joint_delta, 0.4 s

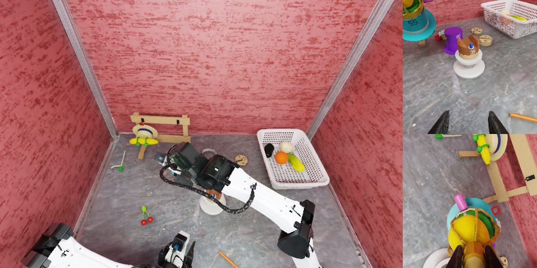R joints 60 121 131 -56 21 -25, 323 139 285, 63 38 -67, 77 -35 53, 20. L joints -107 53 31 -48 -68 -69, 103 109 171, 85 -39 -35, -42 -91 -1, 36. Camera -97 72 888, 69 0 -72, 1 -100 2

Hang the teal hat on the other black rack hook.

R506513346860631372488 L500500500500500500499
